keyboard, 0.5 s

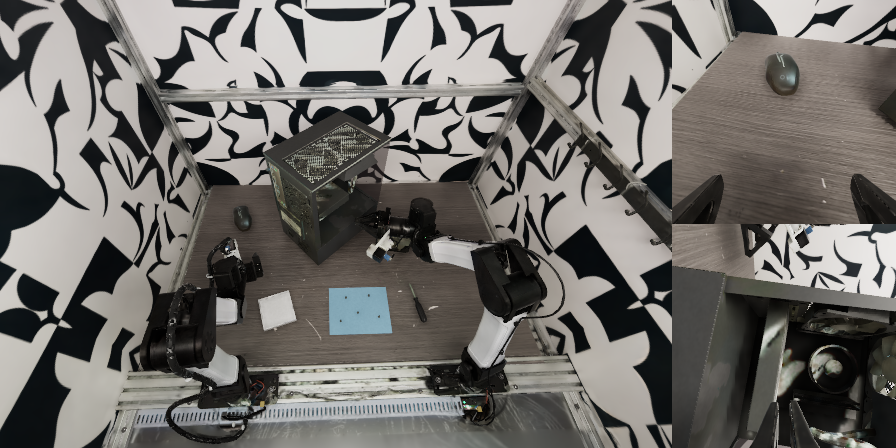R 79 681 514, -97 11 23, -14 -99 -10, 9. L -301 815 459, -18 45 88, 98 -2 21, 94. Camera 887, 1 80 60, 100 -1 0

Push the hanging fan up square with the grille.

R> a13 f1 s1 i6 q3 j3 x9
